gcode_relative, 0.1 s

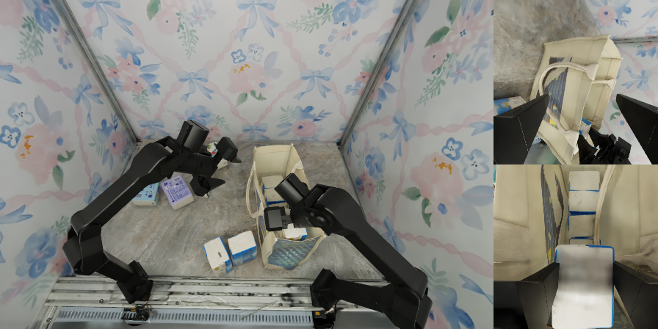R 165 -184 269, 40 9 -91, 16 -99 -3, 51. L 278 5 339, 36 -64 -68, 36 -58 74, 86. Camera -126 -51 867, 63 1 -77, 3 -100 1

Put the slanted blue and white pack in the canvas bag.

T1 G91 G1 X-0.5 Y-0.1 Z-2.1 A-0.2 B0.7 C0.0 S10.9
T2 G91 G1 X0.5 Y1.2 Z-1.8 A0.3 B-0.2 C-0.3 S86.0
